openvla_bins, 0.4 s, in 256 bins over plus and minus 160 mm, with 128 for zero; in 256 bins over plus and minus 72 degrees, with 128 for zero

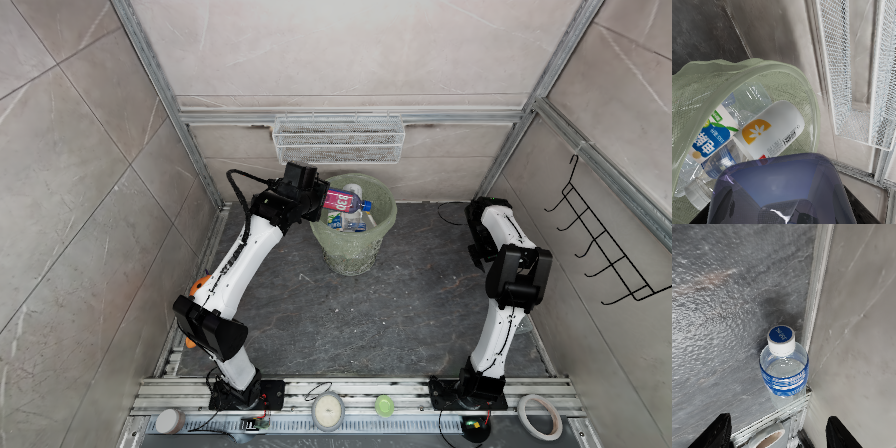R 515 140 889, 48 75 46, 87 -33 -37, 57. L -43 -81 770, 30 -22 93, 29 -91 -31, 59. Camera 902, 0 -64 -77

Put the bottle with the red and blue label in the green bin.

128 128 127 128 128 128 157 128 128 128 128 128 128 93
